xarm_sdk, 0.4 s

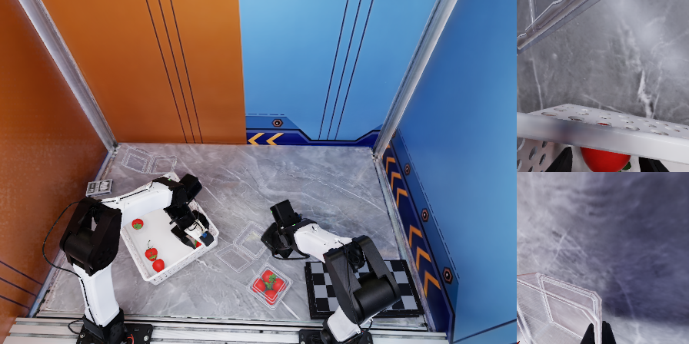R 283 -120 28, 26 38 -89, -51 -72 -46, 5. L 282 109 44, -21 -31 -93, -77 64 -4, 52. Camera -141 -108 920, 64 3 -77, 3 -100 -1
right.set_servo_cartesian([283.2, -120.2, 27.6, -152.7, 0.6, -35.0])
right.set_gripper_position(47)
left.set_servo_cartesian([282.3, 108.8, 43.7, -177.7, -21.8, -130.6])
left.set_gripper_position(472)

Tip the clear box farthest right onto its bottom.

right.set_servo_cartesian([283.3, -120.4, 27.6, -152.7, 0.6, -35.2])
right.set_gripper_position(9)
left.set_servo_cartesian([281.6, 105.0, 29.6, -177.4, -21.7, -130.2])
left.set_gripper_position(473)
